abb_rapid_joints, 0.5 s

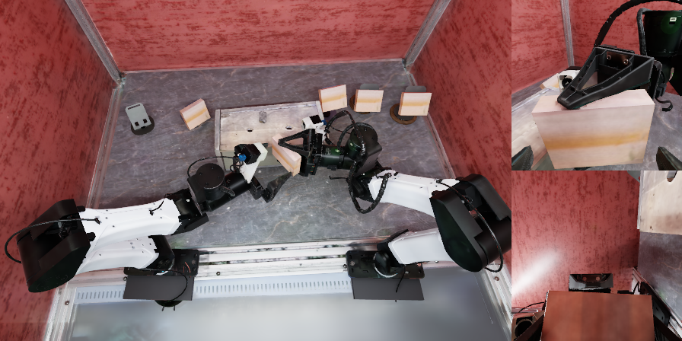R joints 29 80 27 53 -54 91, 236 -22 222, 13 99 -2, 0 -2 -100, 73. L joints -56 64 21 40 -2 0, 205 0 226, 57 -82 -6, -82 -57 0, 95. Camera -138 35 845, 46 2 -89, 1 -100 -1
T_ROB_R: MoveAbsJ [29.2,80.1,26.9,53.2,-53.9,90.6], vmax, fine, tool0;
T_ROB_R: g_MoveTo 73.1;
T_ROB_L: MoveAbsJ [-56.2,64.1,20.9,40.3,-1.5,0.1], vmax, fine, tool0;
T_ROB_L: g_MoveTo 94.9;

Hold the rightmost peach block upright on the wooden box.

T_ROB_R: g_MoveTo 32.9;
T_ROB_L: MoveAbsJ [-56.2,69.7,24.4,42.2,-1.6,-0.2], vmax, fine, tool0;
T_ROB_L: g_MoveTo 95.4;
